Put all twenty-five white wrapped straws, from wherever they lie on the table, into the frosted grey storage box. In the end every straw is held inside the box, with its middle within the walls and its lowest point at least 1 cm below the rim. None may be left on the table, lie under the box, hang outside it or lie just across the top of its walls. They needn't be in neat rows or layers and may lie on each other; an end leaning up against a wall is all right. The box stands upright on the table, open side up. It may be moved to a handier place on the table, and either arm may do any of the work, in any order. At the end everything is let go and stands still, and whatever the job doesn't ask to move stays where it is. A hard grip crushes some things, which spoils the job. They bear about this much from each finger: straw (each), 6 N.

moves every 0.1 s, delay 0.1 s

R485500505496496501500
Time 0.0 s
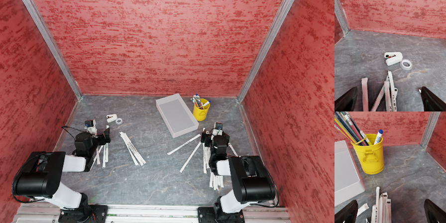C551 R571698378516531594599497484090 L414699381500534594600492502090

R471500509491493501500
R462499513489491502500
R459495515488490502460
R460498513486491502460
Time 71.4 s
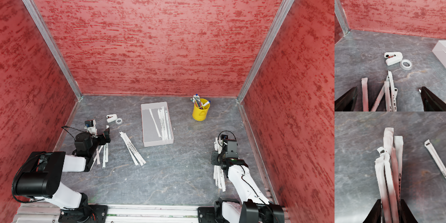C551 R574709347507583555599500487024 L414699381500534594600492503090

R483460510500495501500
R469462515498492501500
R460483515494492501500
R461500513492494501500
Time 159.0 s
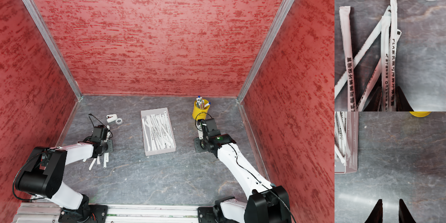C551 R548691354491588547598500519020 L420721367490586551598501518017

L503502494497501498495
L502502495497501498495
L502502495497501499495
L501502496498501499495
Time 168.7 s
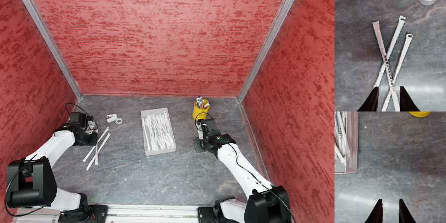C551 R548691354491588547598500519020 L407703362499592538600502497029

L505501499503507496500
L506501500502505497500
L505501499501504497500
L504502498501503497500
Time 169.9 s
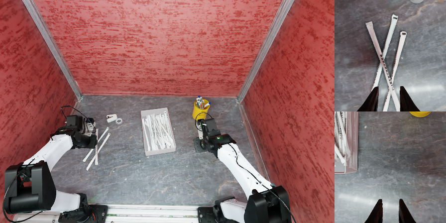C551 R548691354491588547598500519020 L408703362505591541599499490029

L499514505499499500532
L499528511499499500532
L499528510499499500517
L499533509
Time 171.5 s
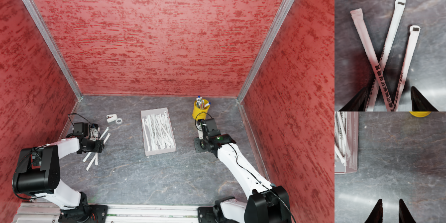C551 R548691354491588547598500519020 L408721366505591542599499490061

L500507499498499500495
L501508498497499500495
L501508498497499500495
L500506498497499500495
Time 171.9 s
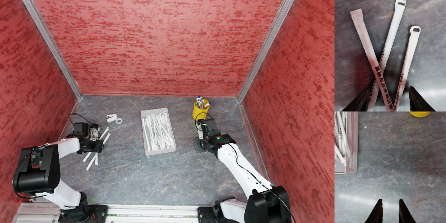C551 R548691354491588547598500519020 L408721366505591542599500490054

L500505498498499500495
L501505497498499499495
L501505497498499499495
L502505496497500499495
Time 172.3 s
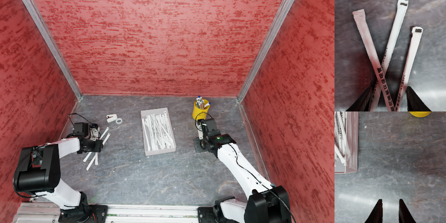C551 R548691354491588547598500519020 L407721367504590543600500491047

L502505496497500499495
L503504496497500499495
L503504495497501498495
L504504495497501498495
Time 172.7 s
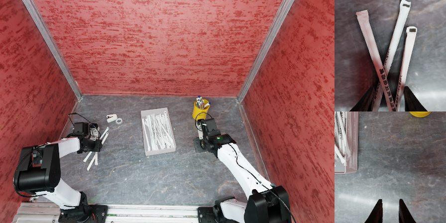C551 R548691354491588547598500519020 L407721367503590543600501492040

L504504494497501498495
L504504494497501498495
L504504494497501498495
L504504493497501498495
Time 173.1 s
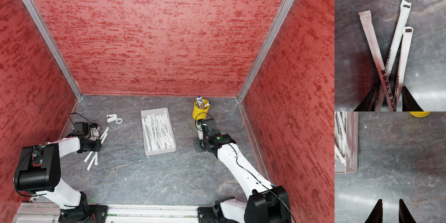C551 R548691354491588547598500519020 L407721367502590543600501492034

L504504493497501498495
L504505493497501498495
L504504493497501498495
L504504493497501498495
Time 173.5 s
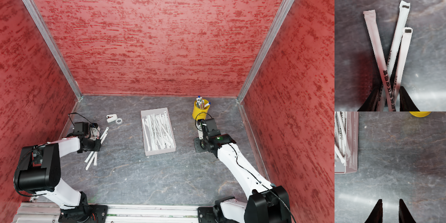C551 R548691354491588547598500519020 L407721368503590543600501492027

L504504493497501498495
L503504493497501499495
L503504493497501499495
L503504493497501499495
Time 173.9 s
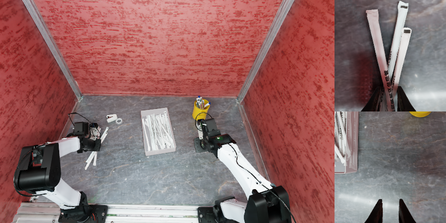C551 R548691354491588547598500519020 L407721368503590543600500492021

L503504493497501499495
L503504493497501499495
L503504493497501499495
L502504493497501499495
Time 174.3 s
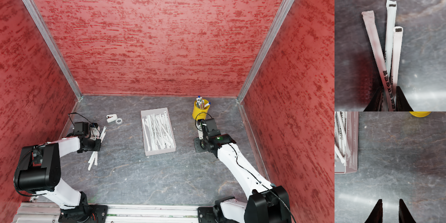C551 R548691354491588547598500519020 L407721368503590543600500492018

L502504493497501499495
L502498494499501499509
L502491496500501500500
L502486498502501500500
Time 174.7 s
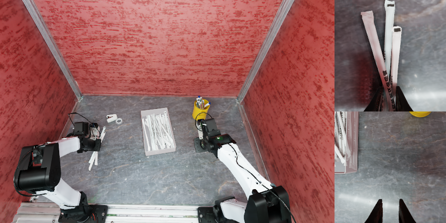C551 R548691354491588547598500519020 L407721368504590543600500491018

L501480500505501500500
L499465502505500501500
L497451506507500503500
L495452511508500504500
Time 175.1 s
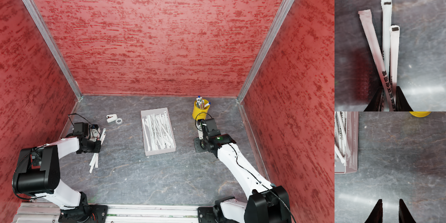C551 R548691354491588547598500519020 L409719363507593537599496491018

L494458518511500504500
L494471517510500504500
L495477515509500504500
L494476517510499504500
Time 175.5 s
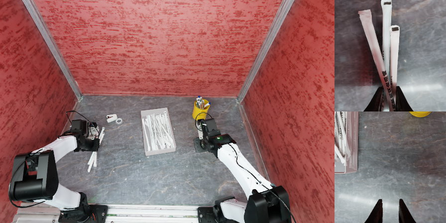C551 R548691354491588547598500519020 L409715363507593537599496491018

L494476519511500504500
L494476519511500504500
L494481516509500504500
L495489511506499503500
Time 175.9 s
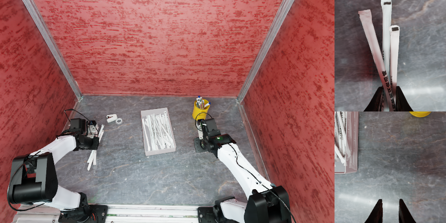C551 R548691354491588547598500519020 L408710366506590544600498491018

L497496505503499502500
L498500501
hold
hold
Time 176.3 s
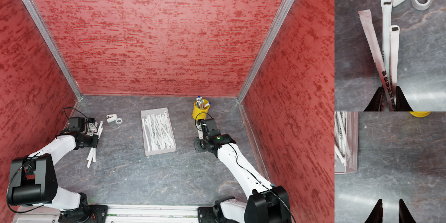C551 R548691354491588547598500519020 L408708368504588546600500491018

hold
L501502498
L501502498
L501502498
L501502498
L501502498
L501502498
L501486498
L502470498
L518459504499498500500
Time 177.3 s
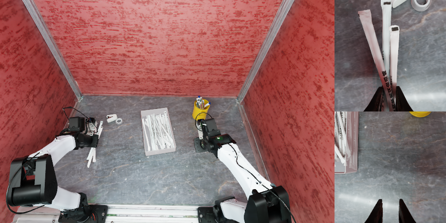C551 R548691354491588547598500519020 L408706367504589546600500491018

L533453512499497500500
L543470512498496499500
L541489508495494498500
L535504506494491499500
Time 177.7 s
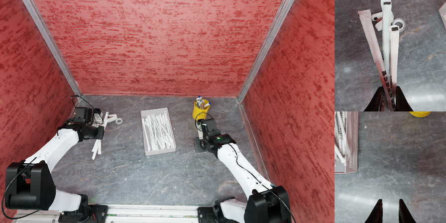C551 R548691354491588547598500519020 L422692372506586550599500488018

L522509505494491500500
L523505509496491500500
L526501512497492500500
L535500516498493500500
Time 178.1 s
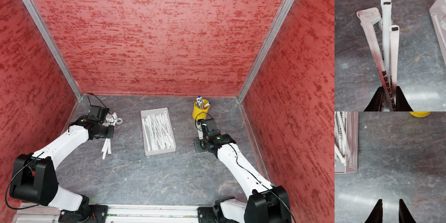C551 R548691354491588547598500519020 L432694374504588547600500492018

L527501513498494501500
L525503511498493501500
L525503512498492501500
L534503515498493501500
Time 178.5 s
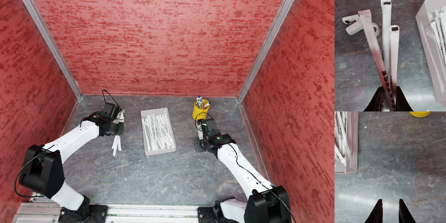C551 R548691354491588547598500519020 L444694377504588547600499494018

L526504512498494501500
L525504512498493502500
L525505512497492502500
L534504515497493502500
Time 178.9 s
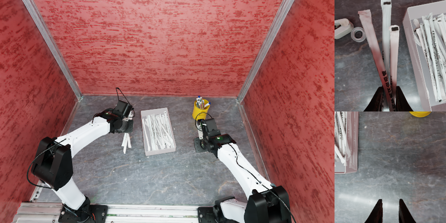C551 R548691354491588547598500519021 L455693381503588547600498496018

L526506511497494502500
L524507509497494502500
L524507510497493503500
L532506513498493503500
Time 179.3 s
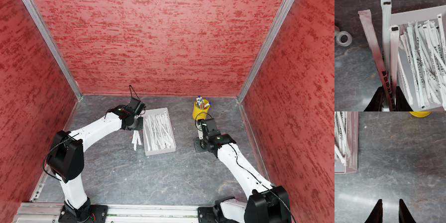C551 R548691354491588547598500519021 L466693385503588547600497499018

L526508510498495503500
L522516507497494503500
L520524508496494504500
L525529512497494504500
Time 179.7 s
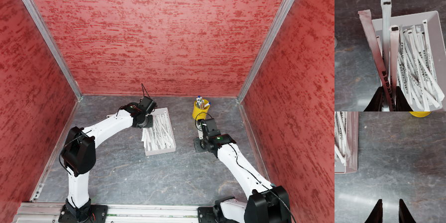C551 R548691354491588547598500519020 L478694388502588547600497501018

L519540508497495504500
L508547503497496504500
L498540502498496503500
L494537504499496503500
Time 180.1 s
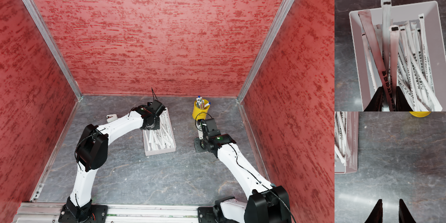C551 R548691354491588547598500519020 L484704389501589545600498502018

L495536504499497503500
L495529505500497503515
L494524503499497503515
L494518503499497503509
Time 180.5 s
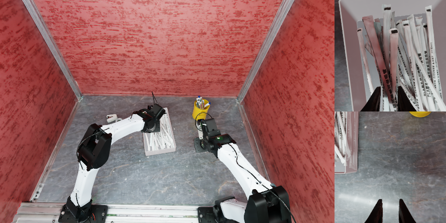C551 R548691354491588547598500519021 L484709389501589546600497503032

L494515502499497503500
L493516501498498504500
L492516500498498504500
L493500500498498504500
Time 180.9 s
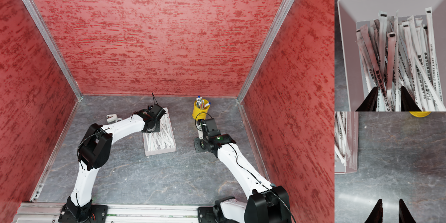C551 R548691354491588547598500519021 L484710390500589546600498504032

L494480500498498503500
L496455501
L498437503
L496451499
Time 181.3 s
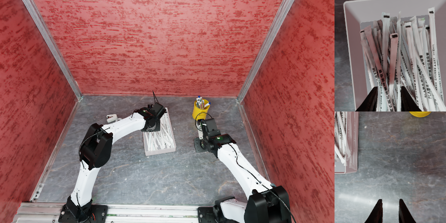C551 R548691354491588547598500519021 L485702391499589546600499505032

L493472494
L490490491497500503500
L492491493
L495489497
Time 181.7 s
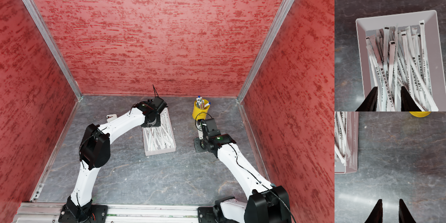C551 R548691354491588547598500519021 L484698391497589545600501505032

L496489497
L497488498
L498488500
L499488501
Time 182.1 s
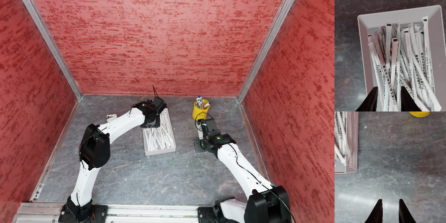C551 R548691354491588547598500519021 L483698390496590543600502505032

L501490502
L501494501
L501498502
hold
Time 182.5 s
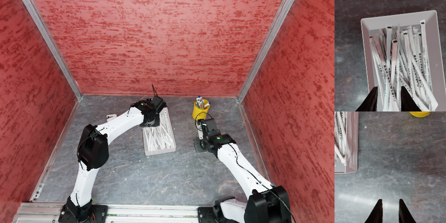C551 R548691354491588547598500519021 L483696390497589545600501505032

L501499502
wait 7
L486501497500497500500
L471500494500493500500
L468500493500493500500
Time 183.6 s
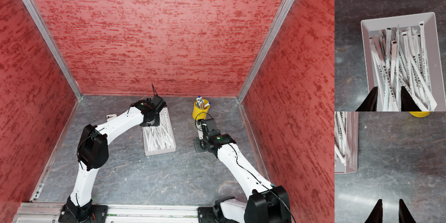C551 R548691354491588547598500519021 L481696389496589544600501506032

L462496494500491499500
L462495495502490498500
L457498492501488499500
L469500493501491499500
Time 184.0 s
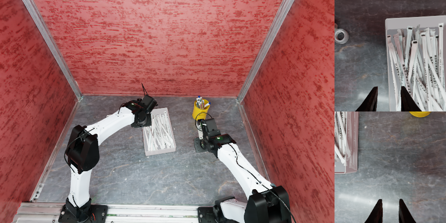C551 R548691354491588547598500519021 L468694387492590544599502514032

L469500494501491499500
L466501493501490499500
L458502490500488499500
L468501494500490499500
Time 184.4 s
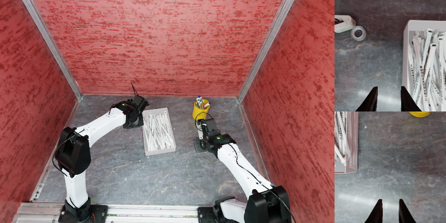C551 R548691354491588547598500519021 L457693385489589543597502522032

L467500494501490499500
L466502492501490499500
L461504488500490499500
L468502492500491499500
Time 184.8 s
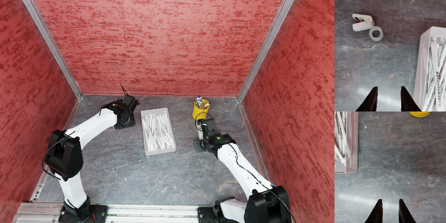C551 R548691354491588547598500519021 L446691384485589542595501531032

L473501494500492499500
L479503494500494499500
L480506492499494500500
L481506492499495500500
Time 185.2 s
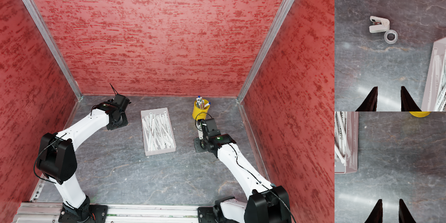C551 R548691354491588547598500519021 L438690383482589542593501537032

L484505494499495499500
L487505493499496499500
L488505494499497499500
L489506493499497500500
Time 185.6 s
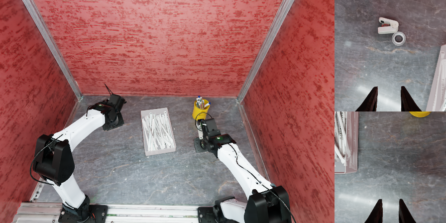C551 R548691354491588547598500519021 L434690383481589542591501541032

L490506494499497499500
L491506494499497499500
L493506495
L496506495
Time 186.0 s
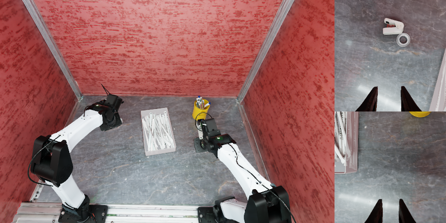C551 R548691354491588547598500519021 L431690382480589541590501543032

L498506495
L499506496
L499506496
L500505497
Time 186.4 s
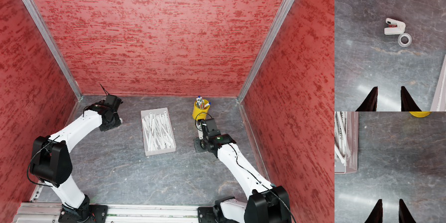C551 R548691354491588547598500519021 L430690381479589541590501544032

L500503498
hold
hold
hold
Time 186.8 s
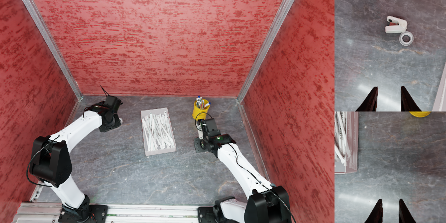C551 R548691354491588547598500519021 L430691381480589540590501544032

hold
hold
hold
hold
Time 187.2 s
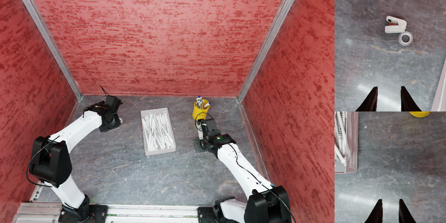C551 R548691354491588547598500519021 L430691381480589540590500544032

hold
hold
hold
hold
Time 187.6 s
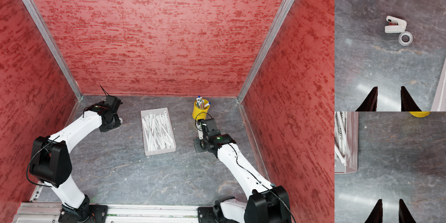C551 R548691354491588547598500519021 L430691381480589540590500544032

hold
hold
hold
hold
